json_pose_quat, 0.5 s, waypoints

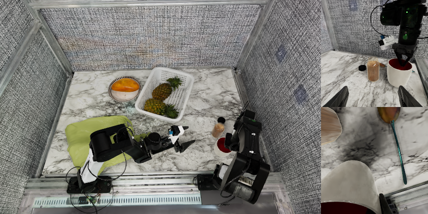R 141 -385 78, -1 -6 -100, -35 -94 6, 6. L 191 -171 145, 33 -94 3, -94 -33 0, 71. Camera -183 -37 961, 55 0 -84, -2 -100 -1
{"right": {"position": [0.141, -0.385, 0.078], "rotation": [0.032, 0.984, -0.176, 0.002], "gripper": 0.006}, "left": {"position": [0.191, -0.171, 0.145], "rotation": [0.415, 0.566, -0.404, 0.586], "gripper": 0.071}}

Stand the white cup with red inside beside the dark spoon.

{"right": {"position": [0.137, -0.384, 0.070], "rotation": [0.032, 0.983, -0.180, -0.009], "gripper": 0.000}, "left": {"gripper": 0.072}}
